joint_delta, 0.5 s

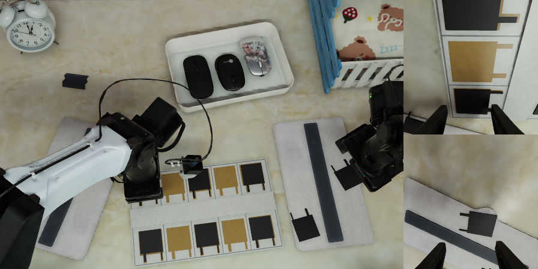R joints 0 88 53 -47 0 58, 288 -302 62, 15 0 -99, -85 -51 -13, 57. L joints -35 104 64 -49 0 47, 260 119 29, 2 -1 -100, -99 -13 -2, 52. Camera 10 13 868, 39 -1 -92, 0 -100 1

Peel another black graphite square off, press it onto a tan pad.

R500500500500500500501 L500475500497500500457
